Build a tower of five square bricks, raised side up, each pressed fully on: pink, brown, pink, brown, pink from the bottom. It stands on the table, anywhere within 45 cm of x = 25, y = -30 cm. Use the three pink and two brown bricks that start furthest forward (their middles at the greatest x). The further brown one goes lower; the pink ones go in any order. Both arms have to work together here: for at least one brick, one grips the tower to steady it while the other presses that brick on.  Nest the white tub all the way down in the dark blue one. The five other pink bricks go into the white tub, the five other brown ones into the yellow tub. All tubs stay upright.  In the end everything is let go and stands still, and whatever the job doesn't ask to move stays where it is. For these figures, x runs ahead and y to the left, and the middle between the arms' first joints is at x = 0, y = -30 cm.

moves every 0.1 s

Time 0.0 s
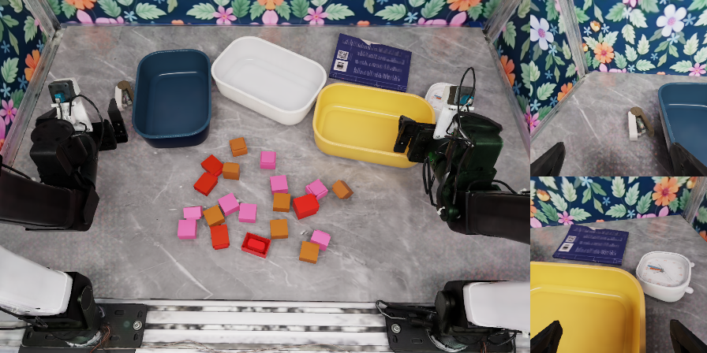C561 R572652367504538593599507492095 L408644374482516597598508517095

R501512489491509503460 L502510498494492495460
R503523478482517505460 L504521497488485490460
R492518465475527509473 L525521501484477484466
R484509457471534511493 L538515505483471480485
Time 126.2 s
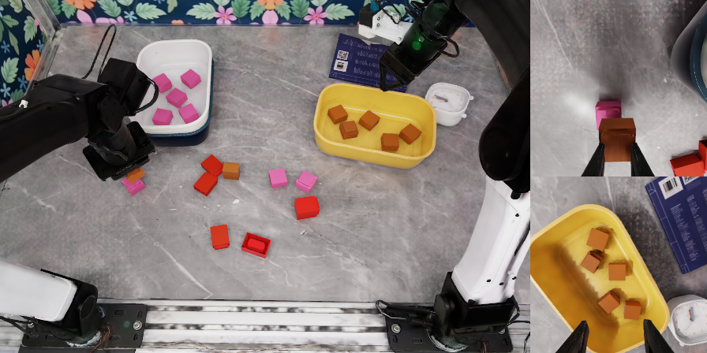C561 R553638380483597515570501571049 L429659346487597518580500560024

L493504496
L494502496
L495502495
L495502495
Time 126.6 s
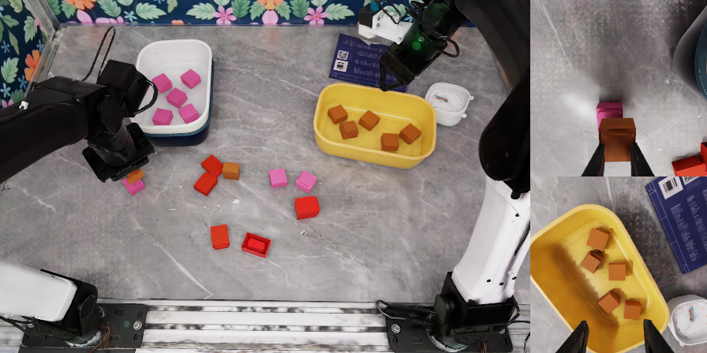C561 R553638380483597515570501571049 L428660345486597518580500560024

L495501496
L496499499
L498499500
hold
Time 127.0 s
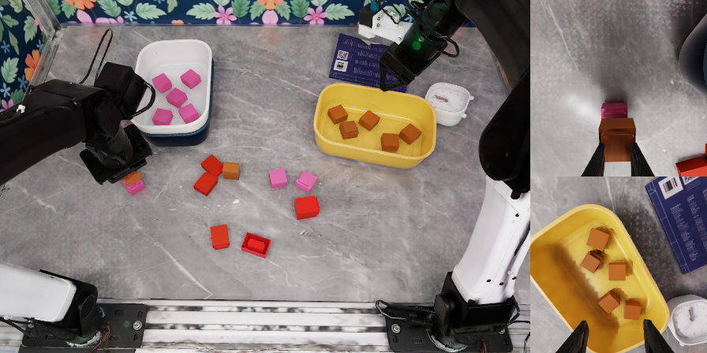C561 R553638380483597515570501571049 L427660345486597518580501560024

hold
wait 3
L499502500
L498504500
L498506500
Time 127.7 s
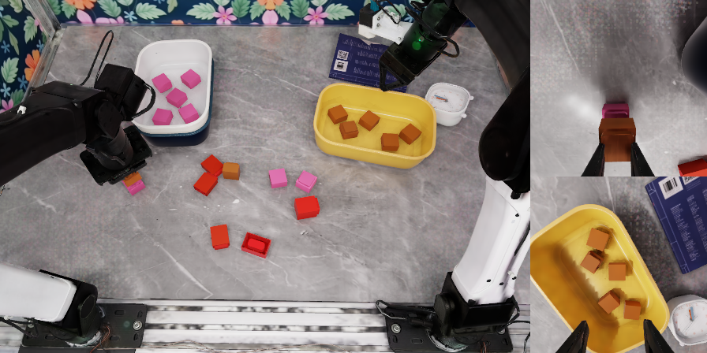C561 R553638380483597515570501571049 L427661344485597518580501560024

L498507500
L499506501
L499505502
L499504502
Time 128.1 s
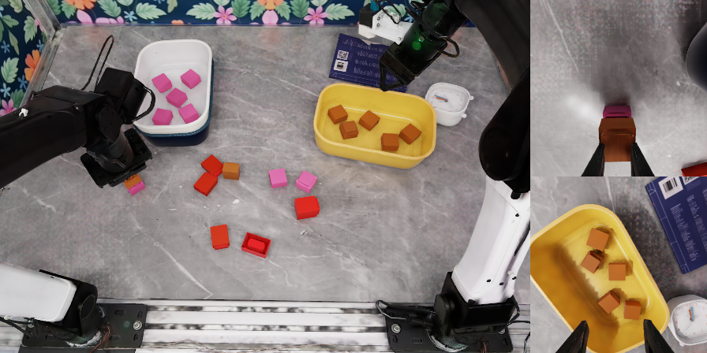C561 R553638380483597515570501571049 L427662344485597519580501560024

L499505501
L499505500
L500505500
L500503501
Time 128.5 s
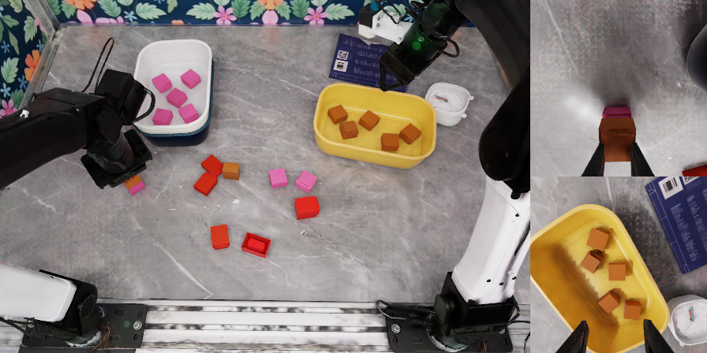C561 R553638380483597515570501571049 L427663344485597519580500560024

L500503501
L500503500
L500503500
L499503500
L499503500
L500503500
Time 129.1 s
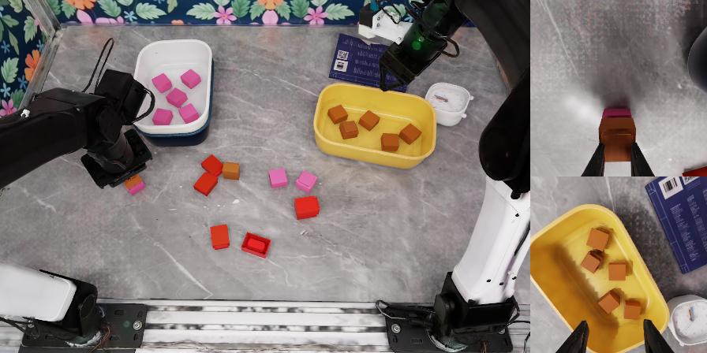C561 R553638380483597515570501571049 L426663345485597519580501560024

hold
hold
hold
hold
L501502499499500499505
